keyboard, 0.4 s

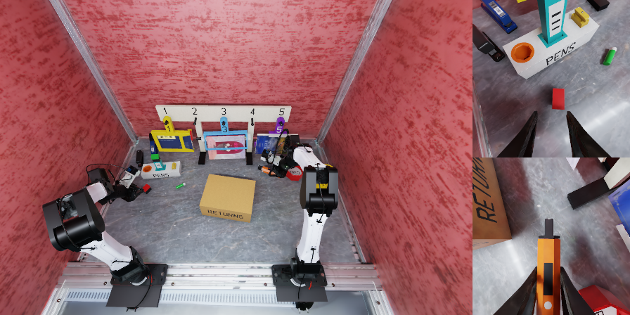R 182 805 563, -44 88 19, 44 3 90, 27. L -470 823 476, 28 77 57, 89 2 -46, 44. Camera 881, 0 77 63, 100 0 0

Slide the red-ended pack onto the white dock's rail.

R> d1 r1 x27 L> x1
